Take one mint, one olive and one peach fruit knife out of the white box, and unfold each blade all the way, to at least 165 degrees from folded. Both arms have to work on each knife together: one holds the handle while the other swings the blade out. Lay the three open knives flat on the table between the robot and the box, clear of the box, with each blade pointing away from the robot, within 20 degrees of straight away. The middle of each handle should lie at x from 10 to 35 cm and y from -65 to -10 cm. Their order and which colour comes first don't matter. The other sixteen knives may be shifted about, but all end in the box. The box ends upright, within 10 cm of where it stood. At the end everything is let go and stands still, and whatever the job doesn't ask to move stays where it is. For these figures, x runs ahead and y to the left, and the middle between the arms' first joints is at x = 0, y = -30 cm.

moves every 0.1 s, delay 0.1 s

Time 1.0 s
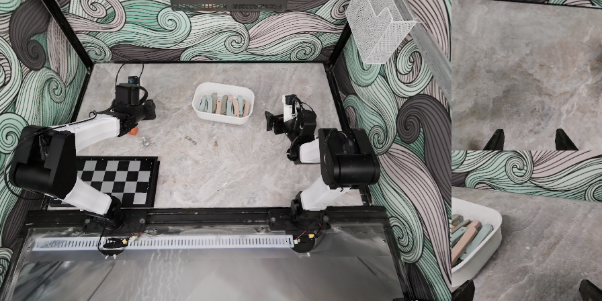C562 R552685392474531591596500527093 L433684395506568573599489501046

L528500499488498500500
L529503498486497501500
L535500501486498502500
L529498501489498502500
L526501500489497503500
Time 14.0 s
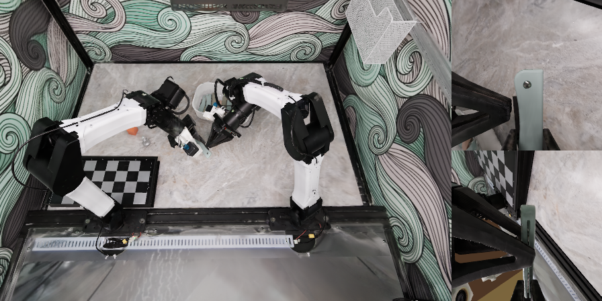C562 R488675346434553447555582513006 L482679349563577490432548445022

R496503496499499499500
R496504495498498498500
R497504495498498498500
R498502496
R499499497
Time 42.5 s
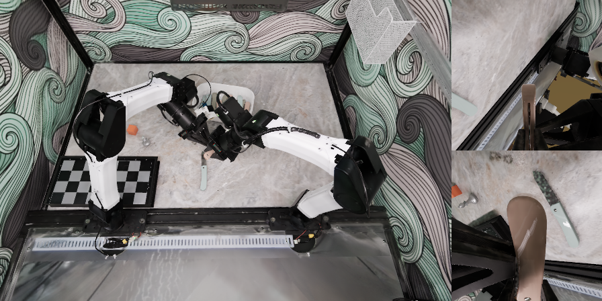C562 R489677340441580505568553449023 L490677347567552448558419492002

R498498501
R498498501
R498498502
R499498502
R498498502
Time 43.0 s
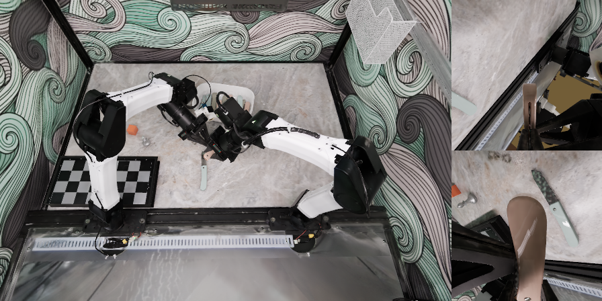C562 R489678339441581504568552448023 L490677346567552447558419494001

R498497503
R498497503
R498497503
R498497503
R498497503 L500498501
R498497502
R498497502
R498497502
R498497502
R498497502
R498498502
R499498501
R499498501
R499498501
R499498501501500501523
R499498501501500501523
R499499501501500501519
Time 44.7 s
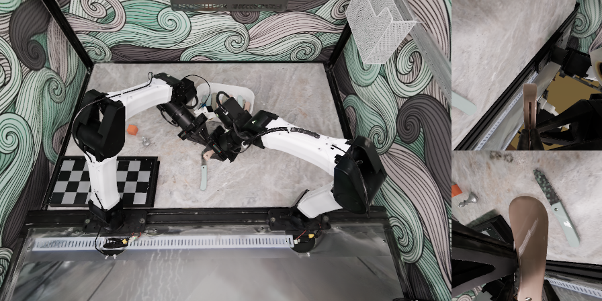C562 R487676341438578506567556451044 L490677346568552448558419494002

R505504496498501498500
R505504496497501498500
R505504496497501498500
R510497495497501498500
R515490494497501498500
R518485494498501498500
R519483494498501497500
R516491496508486495500 L498502502
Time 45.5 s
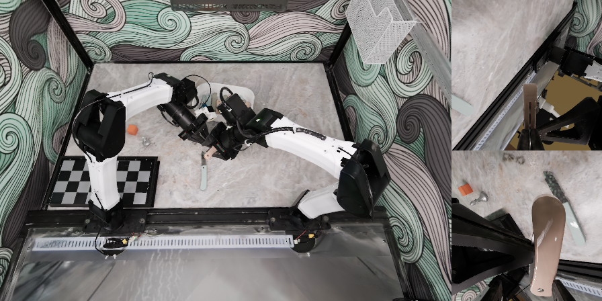C562 R488667343434574512563563454044 L491676346568551447557418494002

R519511494516472489500 L498502503
R522526494526457483500 L498501503
R522529495533447481500 L498501503
R521530495538439480500 L499500502
R520529495540435480500
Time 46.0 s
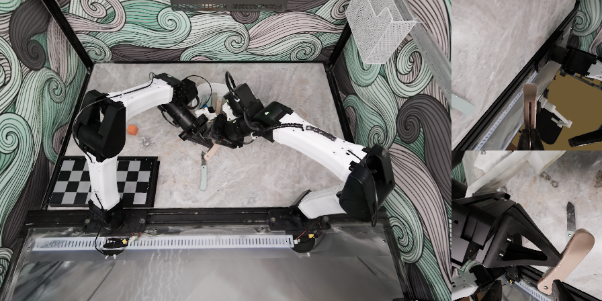C562 R492667349436575515576561521044 L490677346567552447558419493002

R519527495541433480500
R518525495542432481500
R517525494541431481500
R517526494541430481500
R516526493540430481500
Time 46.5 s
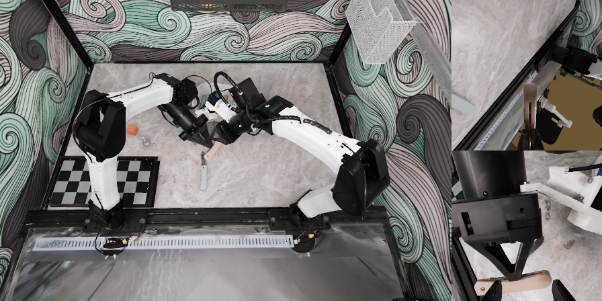C562 R494668356438577516536509593044 L490677346567552447558419493002

R517526492540430482500
R516525491538432482500
R516524491536433483500
R513524489528442484500
R512524486521451486500
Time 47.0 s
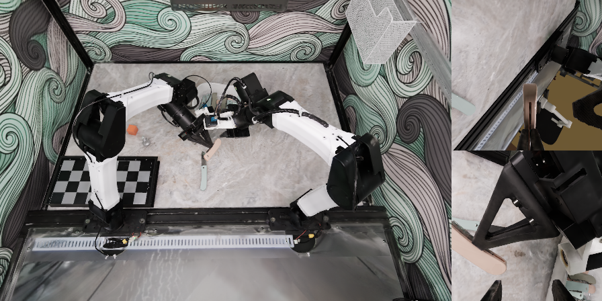C562 R497669361440578518468456584044 L490677346567552447558419493002

R508526481508466489500
R505528478498479491500
R504527478491489493500
R505525478489494494500
R506523478488496495500
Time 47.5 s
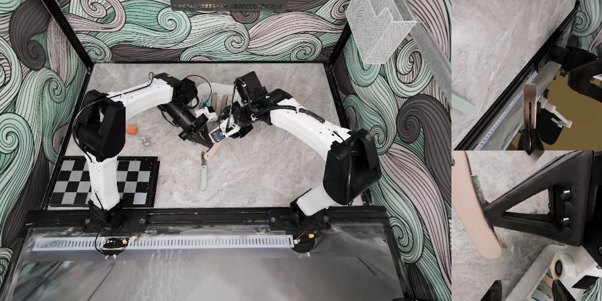C562 R497671362441578518445444563044 L490676346567552447558419493002

R507522477487497495500
R507523476486498495500
R508523476485498495500
R508523476485498495500
R508521478487499495500
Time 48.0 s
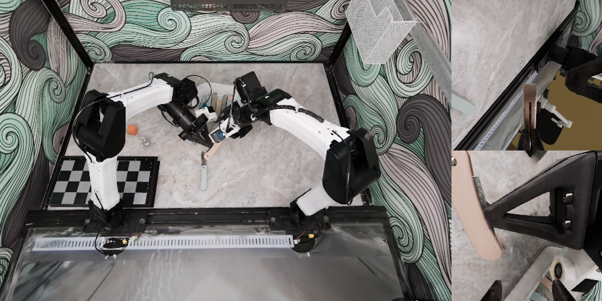C562 R497673360441579514444447563044 L490676346567552447558419493002

R508515483490499495500
R505508488494500497500
R503503494497500498500
R501501497
hold
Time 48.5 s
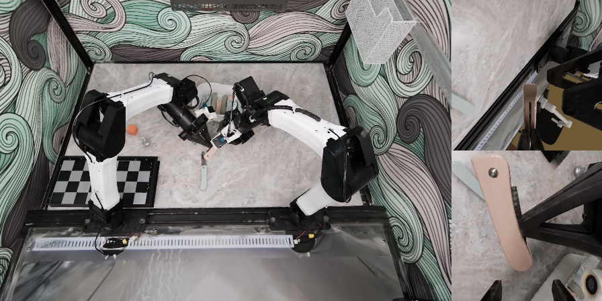C562 R499677356444583507441455567044 L490676346567552447558419493002

hold
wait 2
R498502501
R496505500
R494507500500501500500
R494507501
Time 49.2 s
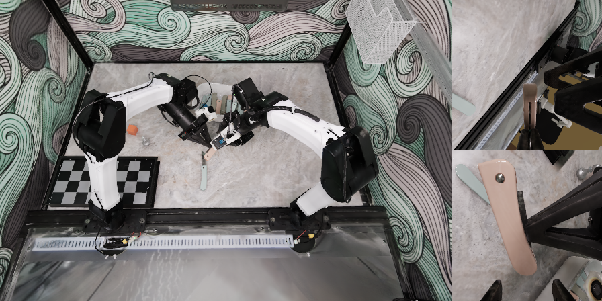C562 R498678354444583505440456567044 L490676346567552447558419493002

R493507503
R494509503
R495508504500502500500
R497505506
R498503507
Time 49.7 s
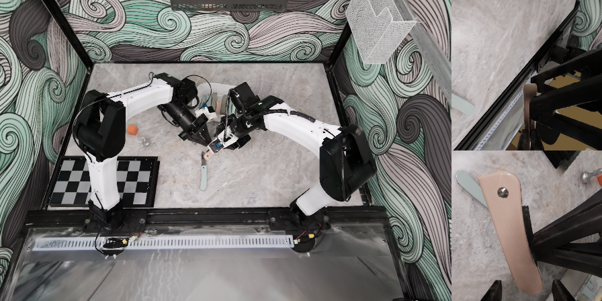C562 R496681353444583504441457568044 L490676346567552447558419493002

R499501506
R499500506
R499500505
R500500505
R500500505
R500501504
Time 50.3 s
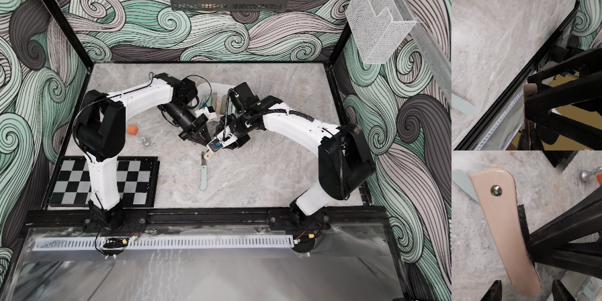C562 R495681354444582505441456568044 L490676346567552447558419493002

R501501503
R501500502
hold
hold
hold
